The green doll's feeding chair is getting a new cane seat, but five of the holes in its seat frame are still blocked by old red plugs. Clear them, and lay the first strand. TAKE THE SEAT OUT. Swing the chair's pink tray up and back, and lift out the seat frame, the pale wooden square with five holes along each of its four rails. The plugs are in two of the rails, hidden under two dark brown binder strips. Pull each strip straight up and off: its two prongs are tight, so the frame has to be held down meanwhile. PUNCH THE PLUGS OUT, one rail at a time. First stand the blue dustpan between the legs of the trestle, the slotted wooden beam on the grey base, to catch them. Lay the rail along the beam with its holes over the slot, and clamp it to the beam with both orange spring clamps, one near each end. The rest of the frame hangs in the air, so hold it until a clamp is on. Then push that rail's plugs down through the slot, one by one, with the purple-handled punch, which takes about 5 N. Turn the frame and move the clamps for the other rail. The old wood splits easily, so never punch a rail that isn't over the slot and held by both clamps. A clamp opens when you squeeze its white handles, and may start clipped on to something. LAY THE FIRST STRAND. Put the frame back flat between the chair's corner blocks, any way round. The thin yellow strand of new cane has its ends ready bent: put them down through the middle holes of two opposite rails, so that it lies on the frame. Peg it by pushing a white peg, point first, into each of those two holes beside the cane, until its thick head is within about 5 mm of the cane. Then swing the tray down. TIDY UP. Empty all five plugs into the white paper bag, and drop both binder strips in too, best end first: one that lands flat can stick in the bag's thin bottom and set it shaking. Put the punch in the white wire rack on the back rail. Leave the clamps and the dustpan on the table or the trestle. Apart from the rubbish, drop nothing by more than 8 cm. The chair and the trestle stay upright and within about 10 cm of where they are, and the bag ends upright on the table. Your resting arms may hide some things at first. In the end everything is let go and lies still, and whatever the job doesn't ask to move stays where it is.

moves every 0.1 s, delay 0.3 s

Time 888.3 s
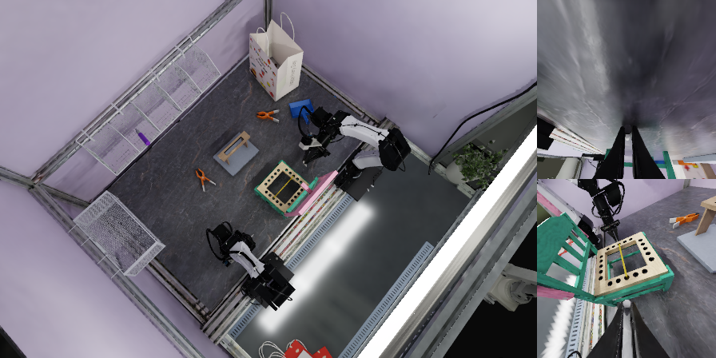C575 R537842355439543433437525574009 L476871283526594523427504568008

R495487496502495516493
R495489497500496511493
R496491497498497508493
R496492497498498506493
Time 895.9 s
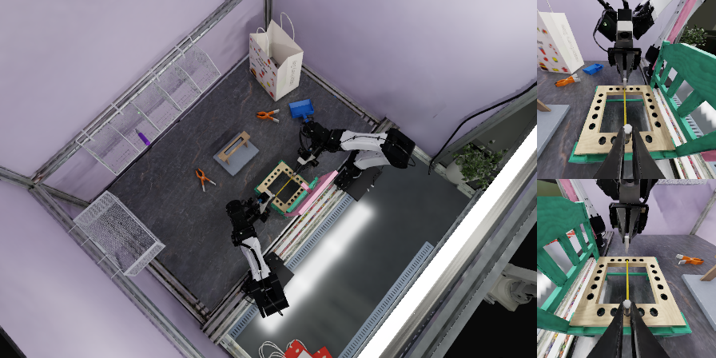C575 R526845345437531428425501566009 L507833317566533567571499430009

R501515505501505492493 L498504501
R501514505501505492493 L499502501
R501514505501505492493
R501514505501505493493
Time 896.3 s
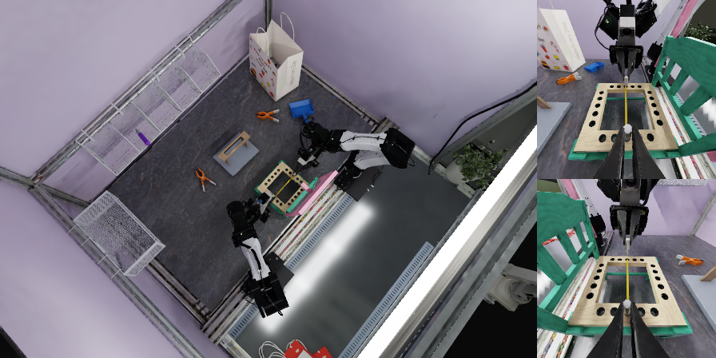C575 R526845345437531428425500566009 L506835317565535568573499431009

R501513505501505493493
R500512505502504494493
R500511505502504494493
R500509504501504495493
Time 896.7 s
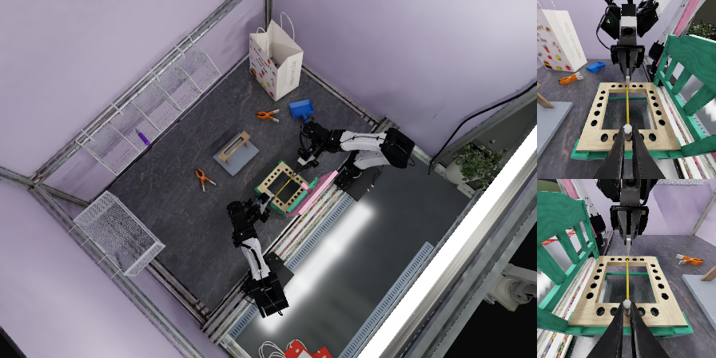C575 R526846345437531429425500566009 L506835318564535569573500432009

R500508504501503496493
R500508504501503496493
R501511503502504495493
R502513503502504494493
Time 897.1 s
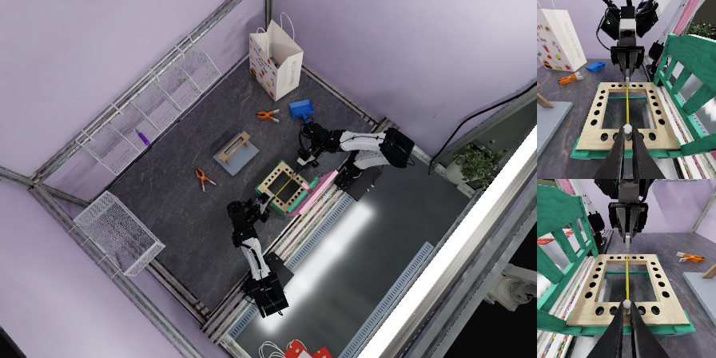C575 R526847345437532429425501567009 L506835317564535569573500432009

R503516503502504493493
R502516503502504493493
R503519503502505492493
R504522503503505491493
R504523503503505490493
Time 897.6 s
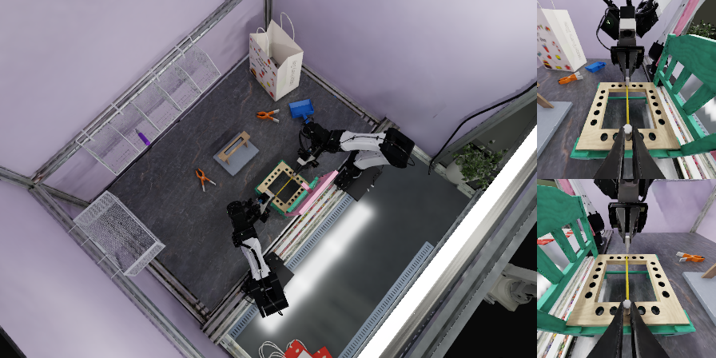C575 R526847345437532429426502567009 L506835317564535568573500432009

R504523504503505490493
R504522504503506490493
R504522504503506491493
R504522504503506490493
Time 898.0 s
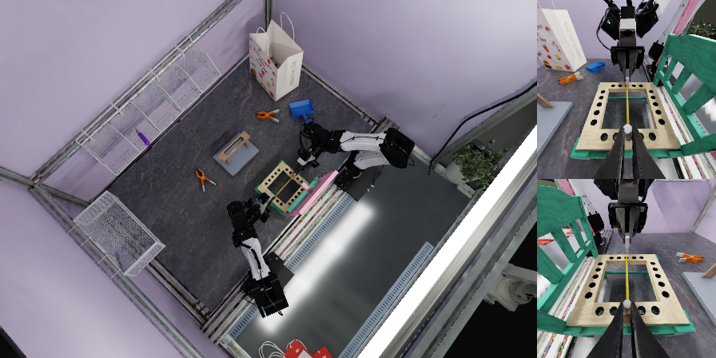C575 R526847345437531429426501567009 L506835317564535568573500432009

R504522505503506490493
R504523505503505490493
R504522504503505490493
R504522504503505490493
R504521504503505490493
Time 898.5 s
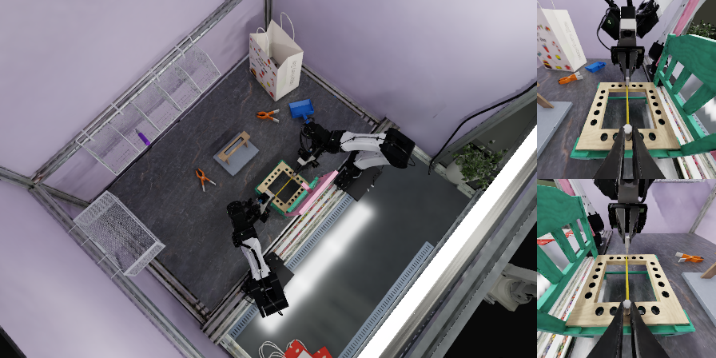C575 R526847345436531429426501567009 L506835317564535568573500432009

R504522504503505490493
R504522504503505490493 L501501500
R504522504503505490493 L502501500
R504521504503505490493 L502501500
R504521504503505490493
R504521504503505490493 L499501502
R504522504503505490493 L499502502
R504522504503505490493 L499504502
R504521504503505490493 L499503502
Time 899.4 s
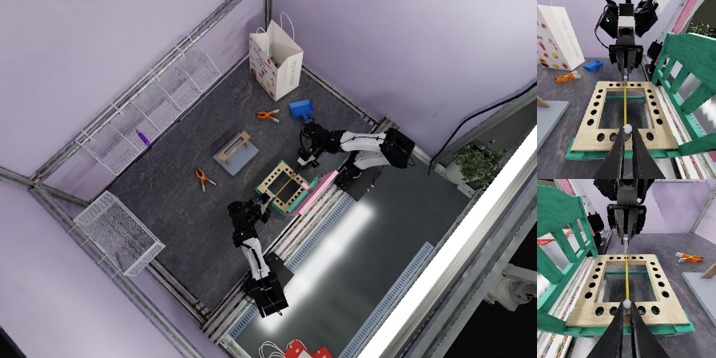C575 R526847345436531429426501567009 L507836317565535568573498431009

R504521504503505490493 L498503503
R504521504503505490493 L498504503
R504521504503505490493 L498507502
R504521504503505490493 L498509501500499501493
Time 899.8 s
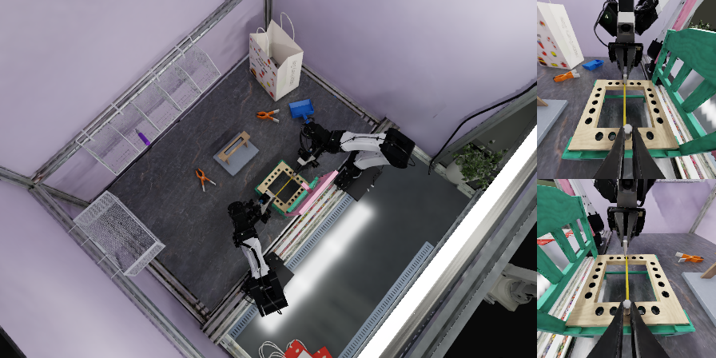C575 R526847345436531429426501567009 L507837317565535568572498431009

R504522504503505490493 L498510500499499501493
R504522504503505490493 L498511500497498501493
R504522504503505490493 L498511499497498501493
R504521504503505490493 L497513499496498501493
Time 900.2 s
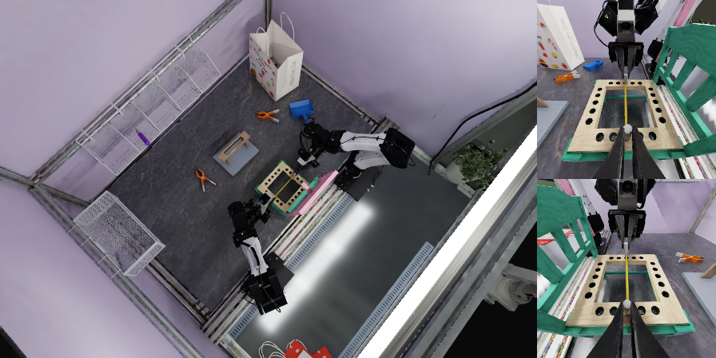C575 R526847345436531429426501567009 L507839318565534568572499431009

R504521504503505490493 L497515498496497501493
R504521504503505490493 L497515498495497501493
R504521504503505490493 L497513498496497501493
R504521504503505490493 L496512498495497501493
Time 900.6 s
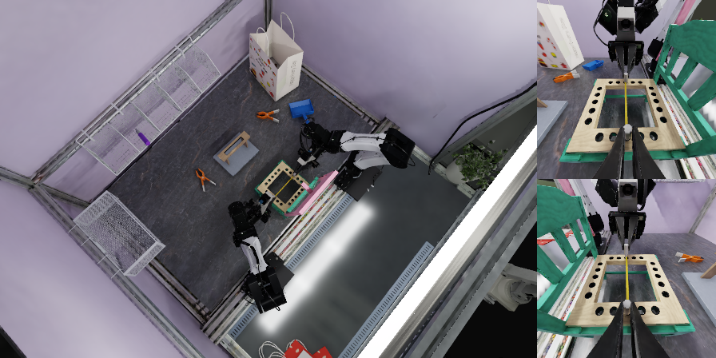C575 R526847345436531429426501567009 L507840318565534567572499431009

R504521504503505490493 L496512498495497501493
R504522504503505490493 L496511498495497501493
R504522504503505490493 L497511498495497501493
R504522504503505490493 L497511498495497501493
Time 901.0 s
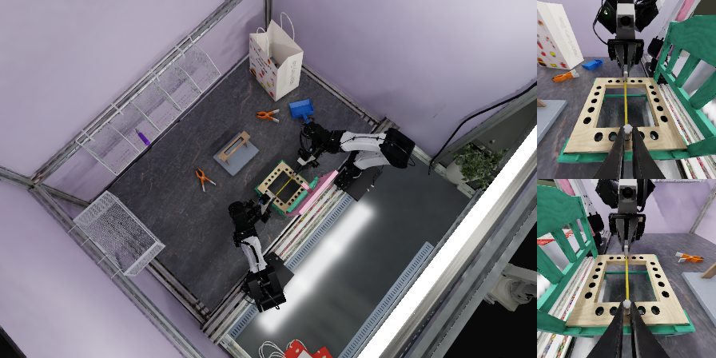C575 R526847345436531429426501567009 L507840318565534568572499431009

R504521504503505490493 L498510497496498500493
R504521504503505490493 L498508497496498500493
R504521504503505490493 L498507497497498500493
R504521504503505490493 L498506497497499500493
R504522504503505490493 L499506497497499499493
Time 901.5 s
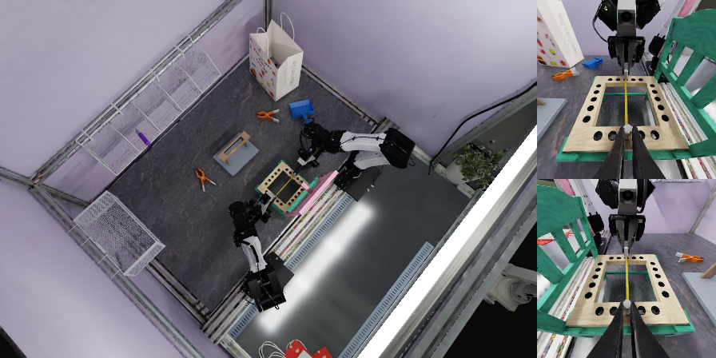C575 R526847345436531429426501567009 L507841318565535568573499431009

R504522505503505490493 L498510496496498499493
R504522504503505490493 L498513496494497500493
R504521504503505490493 L498515496493497500493
R504521504503505490493 L497515496493497500493
R504521504503505490493 L497517496492497500493
R504521504503505490493 L497520496491496500493
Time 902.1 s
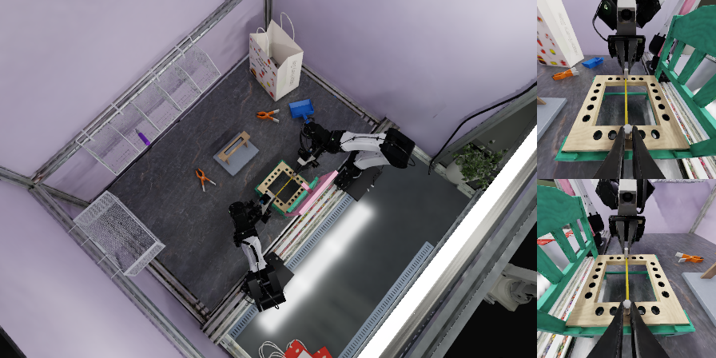C575 R526847345436531429426501567009 L507842318564536568573499431009

R504521504503505490493 L496522496491496500493
R504521504503505490493 L496522496491495500493
R504521504503505490493 L496522495490495500493
R504521504503505490493 L496520495491495500493
R504521504503505490493 L496521495490495500493
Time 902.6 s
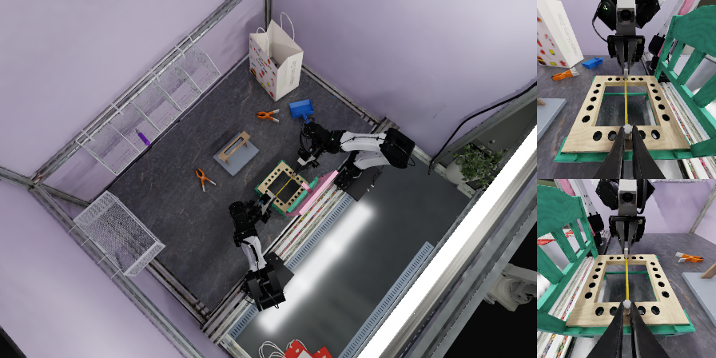C575 R526847345436531429426501567009 L507842318565535568572500431009

R504521504503505490493 L496521496490495500493
R504521504503505490493 L496522496490495500493
R504521504503505490493 L496521495490495500493
R504522504503505490493 L496521495490495500493
R503513503501504493493 L497513497493497500493
R501505502500502496493 L498506499496498499493
R501502501500502498493 L499502499497499499493
R501499500499501498493 L499500500498499499493
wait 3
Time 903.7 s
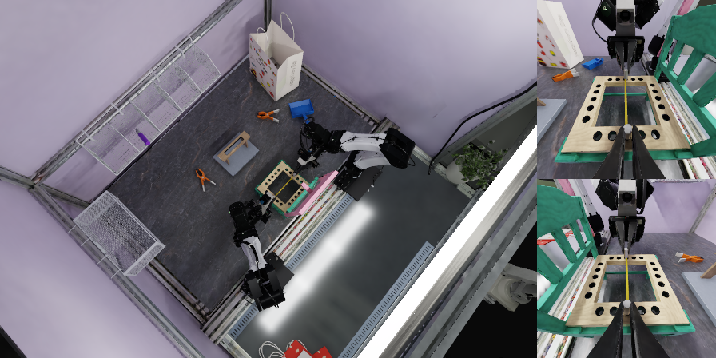C575 R526847345436531429426501567009 L507842318565535568572500431009

hold
R501500500500500499523 L498501499498499499523
R501500500500500499523 L497501499498499499523
R500498500500500500517 L497500500498498500517
R498492499500498504500 L499492503
R503487505500498505500 L494488498503500501500
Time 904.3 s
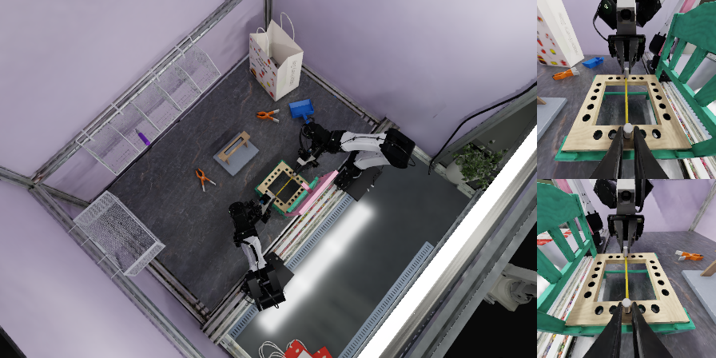C575 R527849345437535431428505569030 L507844317564538567574496432029

R508483510500498505500 L489484492503500501500
R515476516500498505500 L484475487503501501500
R520470517500496505500 L483467484504502500500
R525466516499494506500 L488451482508505500500
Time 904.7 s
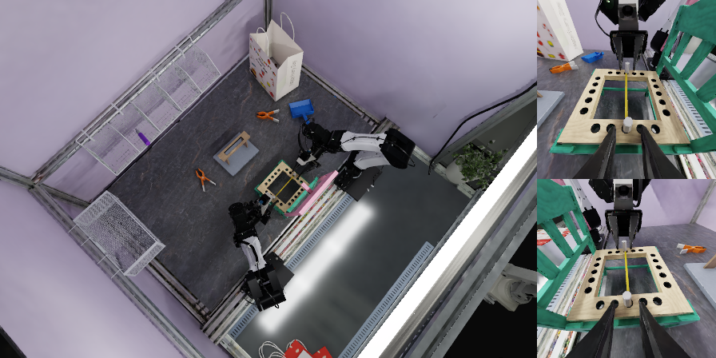C575 R528849348436536432430507571030 L505844316562539568575495434030

R528467513498493505500 L493441479510507500500
R526474503496492504500 L509431473514508500500
R522477495496492504500 L522425468516508499500
R515481490496494505500 L536420464518508498506
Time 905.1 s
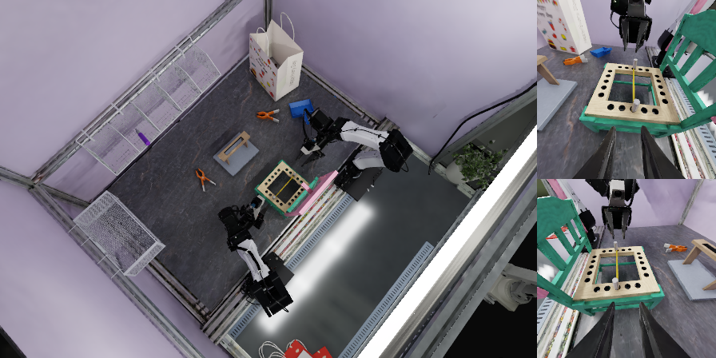C575 R532842359433537435431503573030 L497837311558542569578494438030

R507484491497496506500 L539416464519508497506
R502487495497498505500 L539415466519507496506
R499488497498499505500 L539416466517507495500
R498488498498500505500 L538419466516506495500
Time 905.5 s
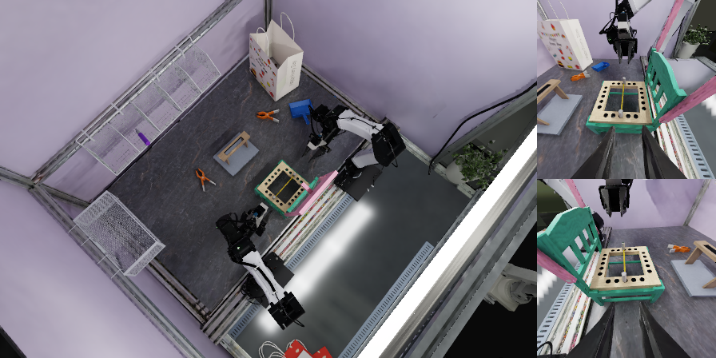C575 R538839358437536431427505568030 L503818301559535573576505435035

R497489499498500504500 L537421466516506495500
R497490500498500504500 L532431470514506496500
R497492500498500503500 L528439474513506498500
R499496500 L520452481512505499505
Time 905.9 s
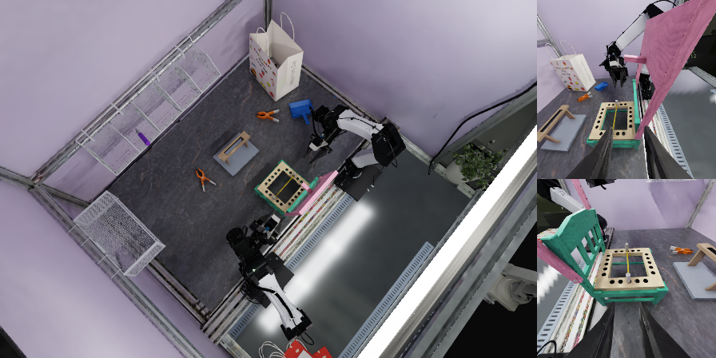C575 R538838357437535430426504568030 L514796290561522576576513436037

L515461485511504501505
L510471490511502502500
L508474492511502503500
L507477493511503504500
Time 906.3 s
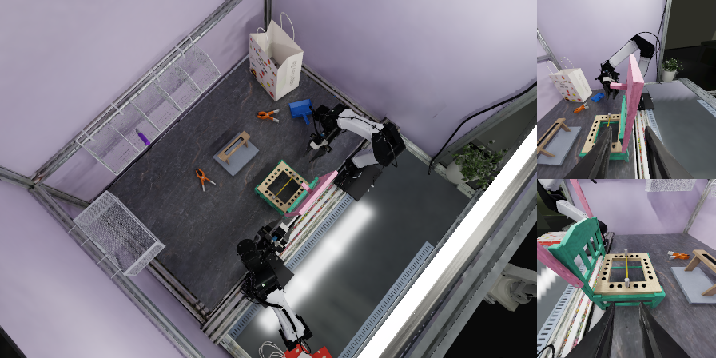C575 R538836357437532429426503567030 L518787286564517575575510434042

L506478493511503505500
L506479493511503505500
L506479493511503505500
L506481493510503505500
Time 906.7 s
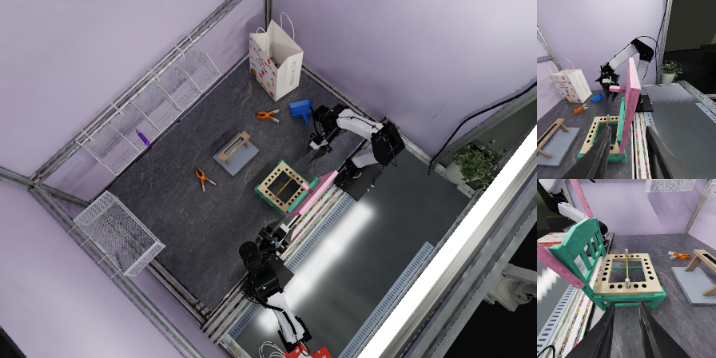C575 R538836357437532429426503568030 L519786285564516575575510435042

L505485494509503504500
L504490496506502502500
L502496498503501501500
hold
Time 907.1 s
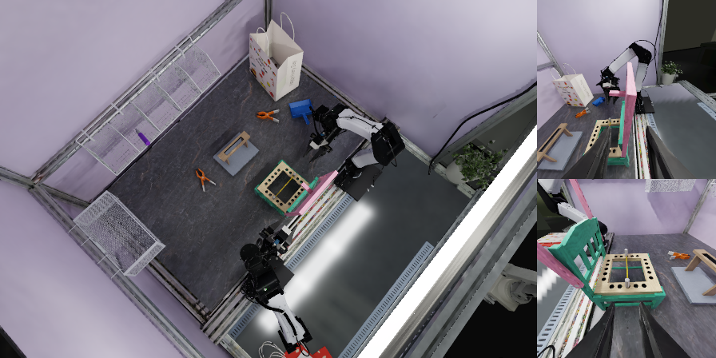C575 R538836357437532429426503568030 L520782284565513575573517434042

L499501501
L499502501
L499502501
L499502501
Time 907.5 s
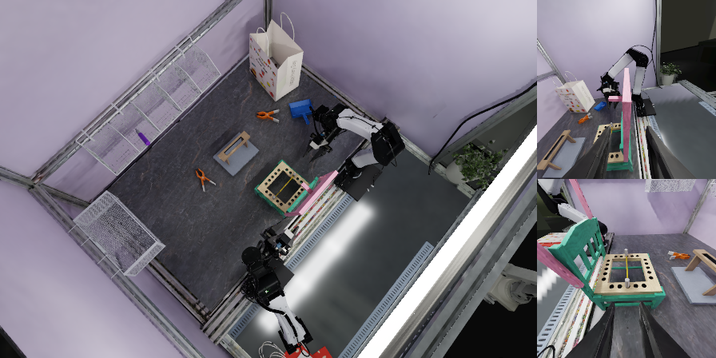C575 R538836357437532429426503568030 L520781283565511575572520434042

L499502501
L499502501
L499502501
L499502501
L499502501
L499502501
L499502501
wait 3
L507502511500499500500
L514504520500498501500
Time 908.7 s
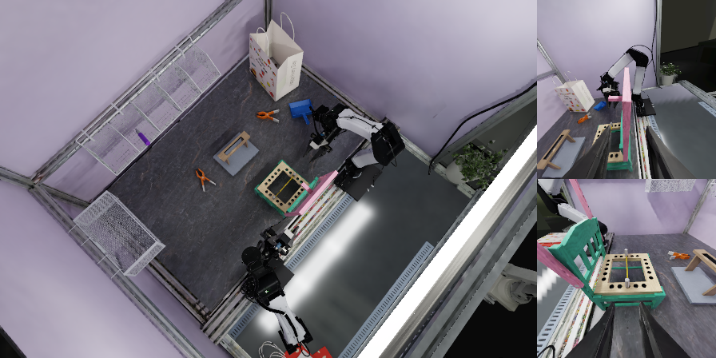C575 R538836357437532429426503568030 L520781283565511575573520434042

L517503527501497501500
L506497538503488501500
L495494542505482500500
L495493536505485499500
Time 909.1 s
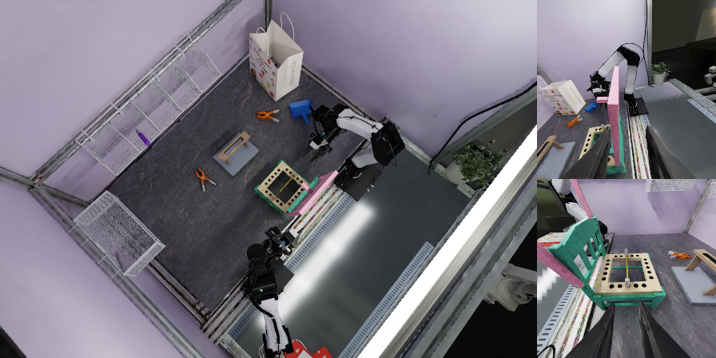C575 R538836357437532429426503568030 L528784282575515564562517423042

L493494525504488499500
L493494517504491499500
L495495511503494499500
L497496508503496499500
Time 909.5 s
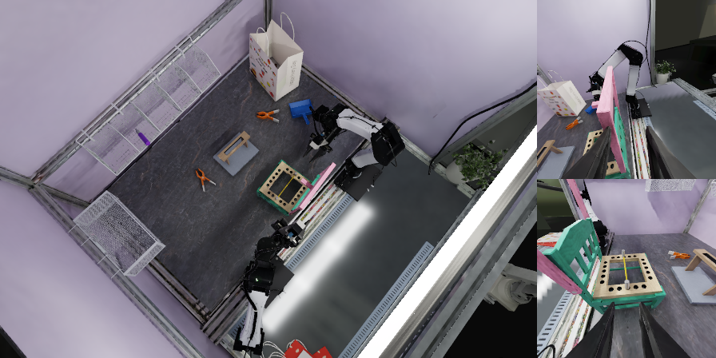C575 R538836357437532429426503568030 L530784290568515572569519430042

L498496507503497499500
L498496506503498500488
L498496503503499500488
L489495510499493495487
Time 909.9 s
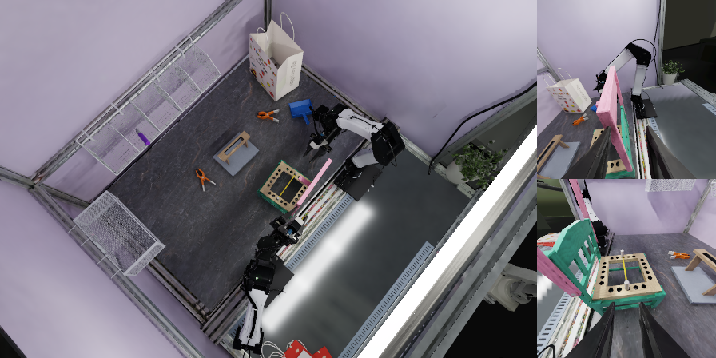C575 R538836357437532429426503568030 L528783292564514575573519434042

L480494517495488489494
L472494524491483485495
L471494525490483484500
L470496527490485479500
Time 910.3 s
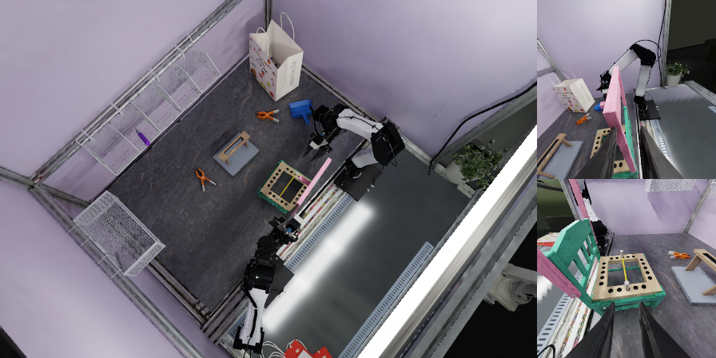C575 R538836357437532429426503568030 L525783297558513580579513441025

L468497528491488474500
L466499529495491467500
L468499528500496463500
L476497523502500466500
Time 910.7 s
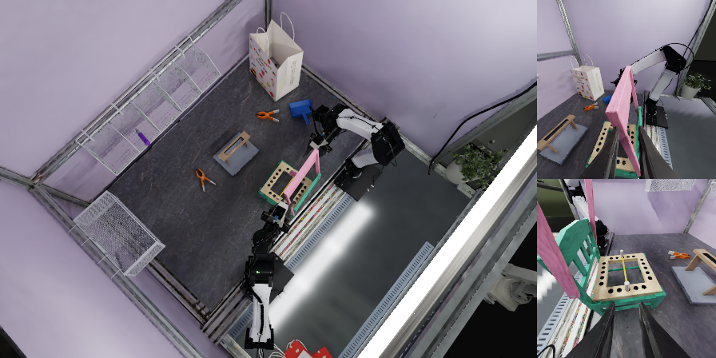C575 R538836357437532429426503568030 L515783306544515589590493457023

L483493519501503471500
L488490516499505476500
L488491515498506480500
L486498515496505482500
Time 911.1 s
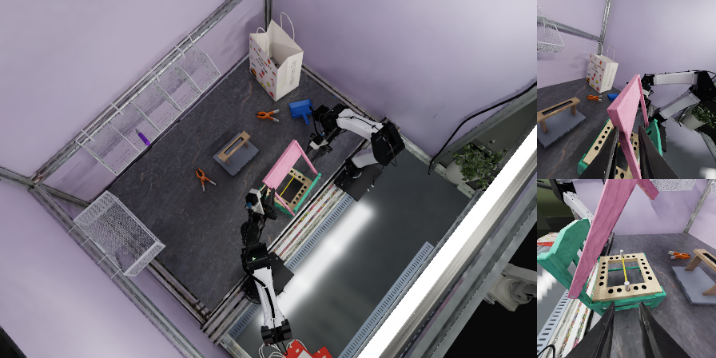C575 R538836357437532429426503568030 L502790318535510593586458472023

L485503515494505483500
L487505513493505484500
L489506512493505485500
L493505510494506486500
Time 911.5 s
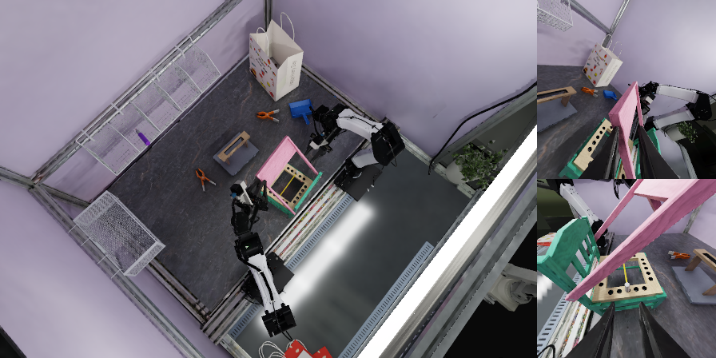C575 R538836357437532429426503568030 L494795326537513592574436479023

L494505510494507486500
L492507510493505486500
L489508510493503485500
L490511510492503485500
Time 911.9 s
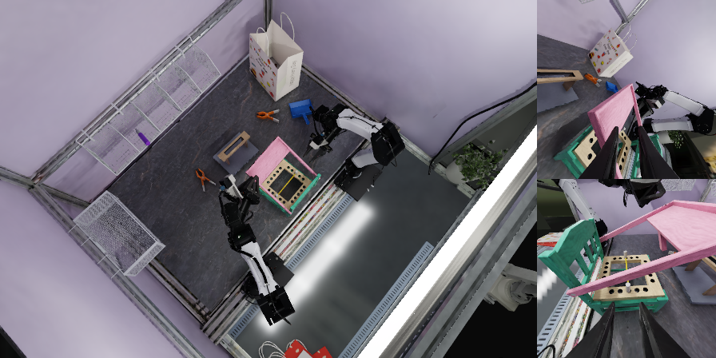C575 R538836357437532429426503568030 L489804331540519590561422489023

L490514509492503484500
L491517509491503484500
L492518508491503484500
L495518506491503485500
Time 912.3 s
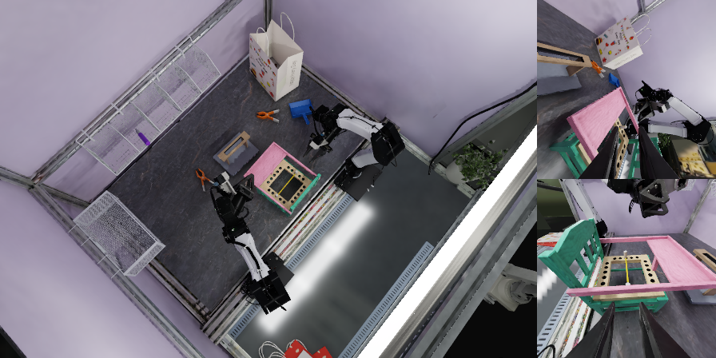C575 R538836357437532429426503568030 L484813335543524587546411502023

L495518505491503485500
L497519504492503485500
L497521504491503484500
L499523501490501486500
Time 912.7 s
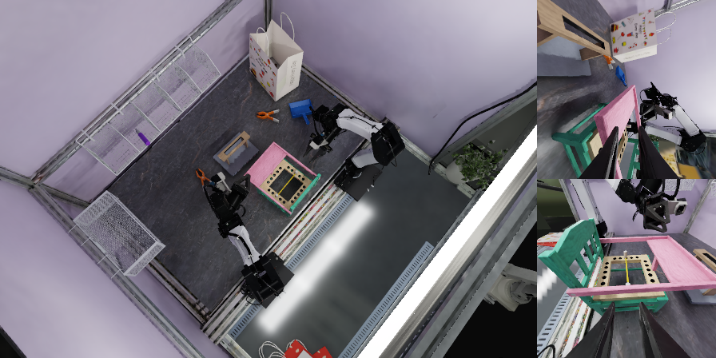C575 R538836357437532429426503568030 L480824338547529583530406516023

L499526499488500488500
L500526497488498491500
L500526496488498493500
L499525496488498494500
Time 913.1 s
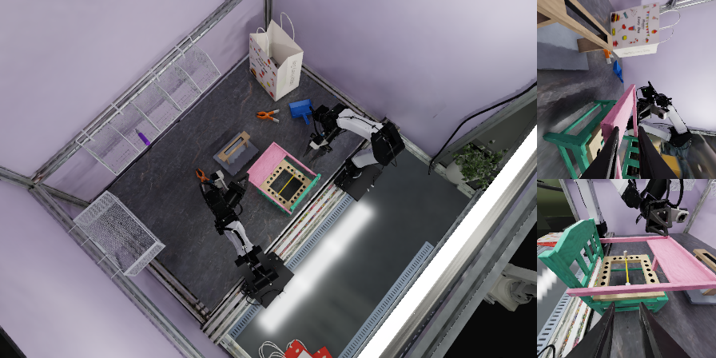C575 R538836357437532429426503568030 L480824340554524581521403514022

L499525496488497494500
L500525496488498494500
L500525496488498495500
L499525496489497495500
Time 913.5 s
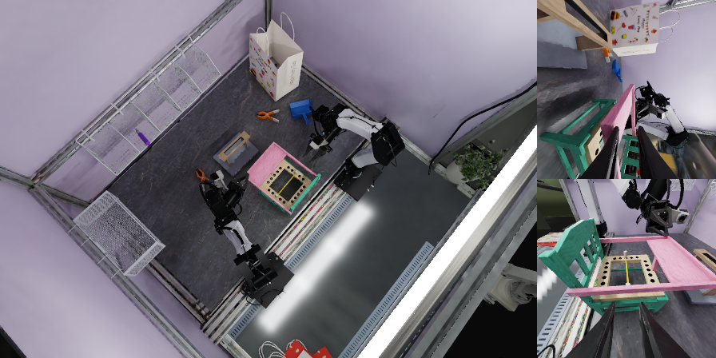C575 R538836357437532429426503568030 L479824340555523580520403514022

L499525496489497495500
L499514497492498496500
L499503499495499498500
L497492495495499498505
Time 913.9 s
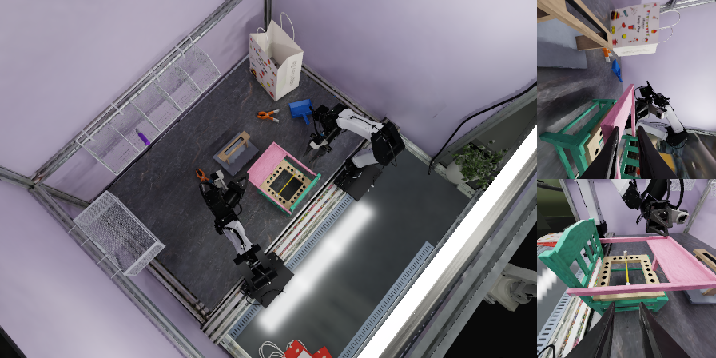C575 R538836357437532429426503568030 L479825340555523580519403515022

L495480491495499498505
L489470480493499497511
L484462470492498497508
L484459464494500498509
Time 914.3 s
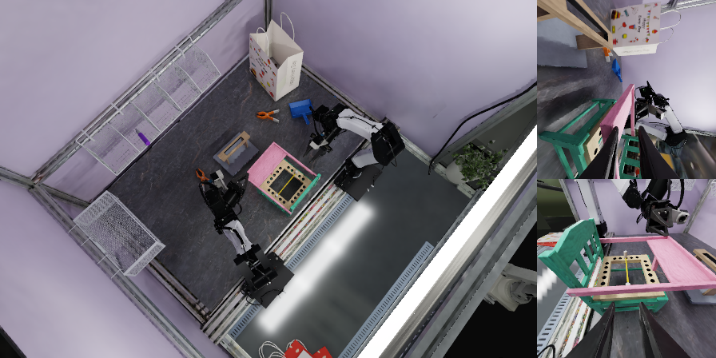C575 R538836357437532429426503568030 L479824340555525580517403518027

L490463461495503498505
L499476466496506497500
L506484472497506496500
L512490480499507496500
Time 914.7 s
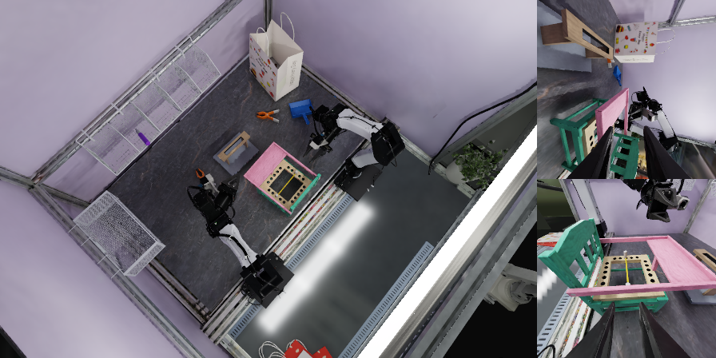C575 R538836357437532429426503568030 L469812333548529583517404524039

L512490487501506497500
L510487491502505498500
L508485494503504499500
L507484495504504499500
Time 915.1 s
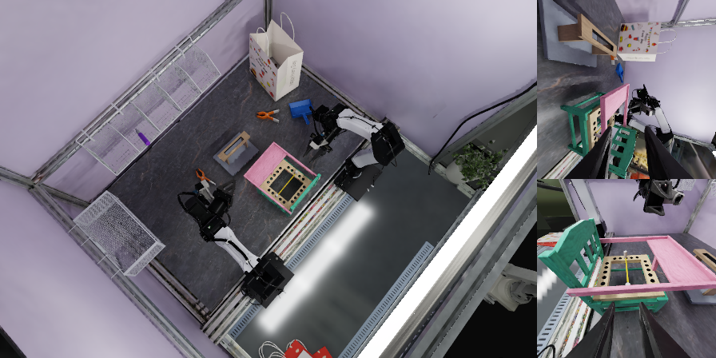C575 R538836357437532429426503568030 L468812328551532580515405529039

L506485496504503499500
L505486496504503500500
L504490497503502500500
L503493498
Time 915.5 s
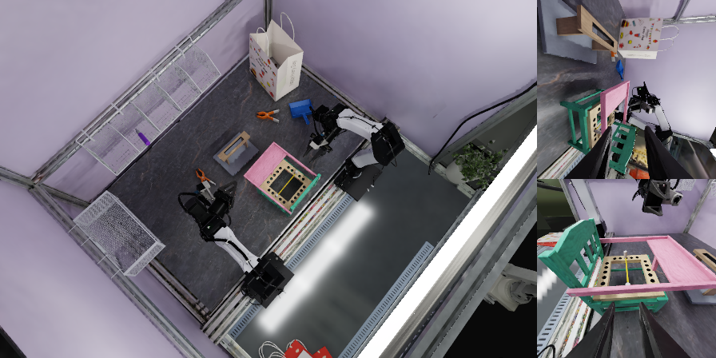C575 R538836357437532429426503568030 L469811327553531579514405528039

L501497499
hold
hold
hold
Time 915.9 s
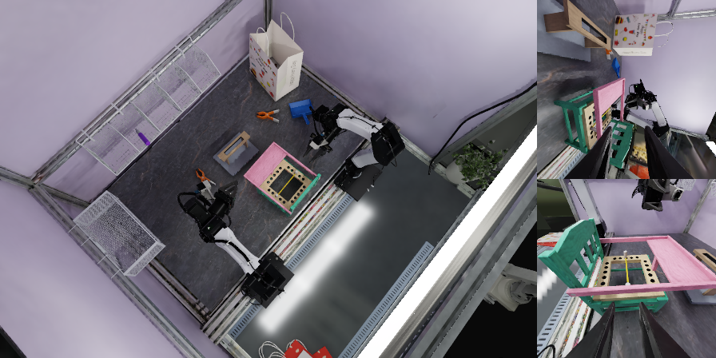C575 R538836357437532430426503568030 L470808326554529579515404525039

R500491506500504500500
R500482513500509500500
R501471520500513500507
R503464521499515499507
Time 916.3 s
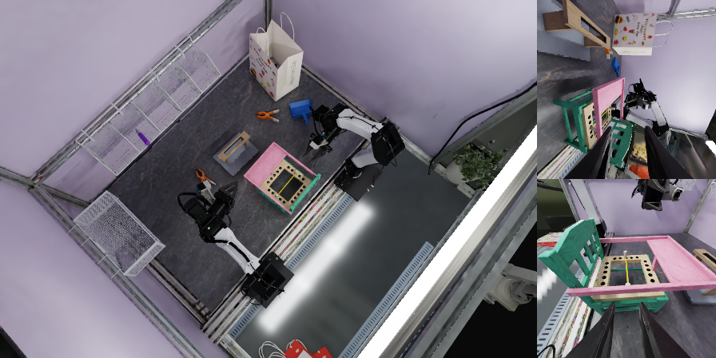C575 R538835358435532431428503569030 L470808326554529579515404525039

R504467518497514498506
R504472513496512497500
R504481507495509497500
R503486504495506498500
